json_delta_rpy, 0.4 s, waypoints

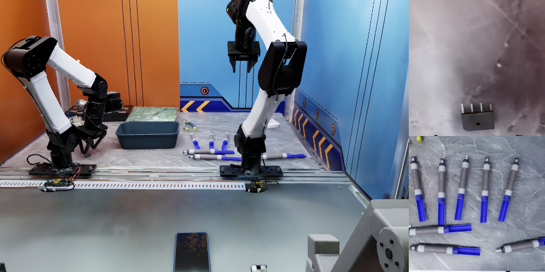R 156 -278 324, 52 0 -85, 0 -100 0, 43. L 146 270 35, 8 28 -96, 94 -33 -2, 49. Camera -976 -165 491, 94 1 -34, 1 -100 0

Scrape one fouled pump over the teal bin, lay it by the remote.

{"right": {"position": {"x": -0.2, "y": -0.3, "z": -0.1}, "rotation": {"roll": -0.1, "pitch": 0.1, "yaw": 0.0}}, "left": {"position": {"x": 2.1, "y": 6.4, "z": -7.7}, "rotation": {"roll": 0.8, "pitch": -1.0, "yaw": 5.4}, "grip": 0.54}}
